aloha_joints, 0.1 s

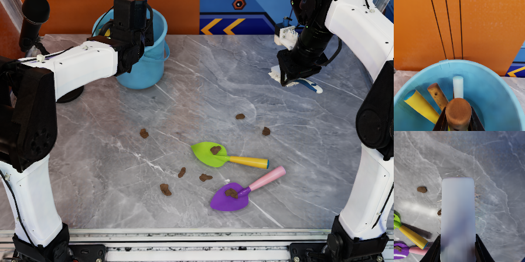R joints 9 114 106 -74 -1 -10, 405 -240 160, 14 4 -99, 32 -95 1, 32. L joints -22 113 84 4 -27 -8, 557 167 213, 92 14 -37, 12 -99 -8, 22. Camera -116 4 720, 55 -1 -84, -1 -100 0
[-0.375, 1.974, 1.468, 0.070, -0.478, -0.133, 0.24, 0.155, 1.991, 1.853, -1.296, -0.022, -0.177, 0.35]

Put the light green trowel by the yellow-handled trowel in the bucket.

[-0.376, 1.980, 1.473, 0.059, -0.481, -0.132, 0.00, 0.155, 1.991, 1.853, -1.296, -0.022, -0.177, 0.00]
